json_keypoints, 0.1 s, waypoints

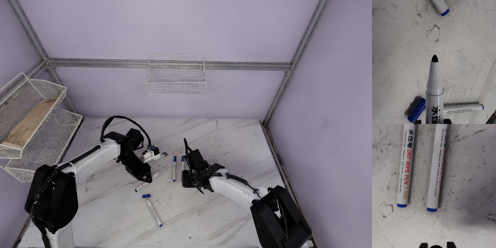R 332 -81 60, 36 29 -88, 12 -96 -27, 13. L 320 90 90, -18 -44 -88, -59 -67 45, 12. Camera -43 -49 823, 68 -3 -73, -1 -100 2
{"right": {"points": [288.4, -115.7, 166.0, 330.2, -65.1, 64.2, 334.2, -96.2, 55.6]}, "left": {"points": [341.6, 143.1, 195.3, 311.1, 79.4, 97.0, 329.8, 100.5, 82.6]}}

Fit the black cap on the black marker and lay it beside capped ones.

{"right": {"points": [298.8, -115.1, 181.9, 357.3, -61.1, 91.5, 357.5, -79.2, 83.1]}, "left": {"points": [345.5, 141.3, 206.4, 318.7, 73.7, 110.3, 331.2, 85.8, 100.5]}}
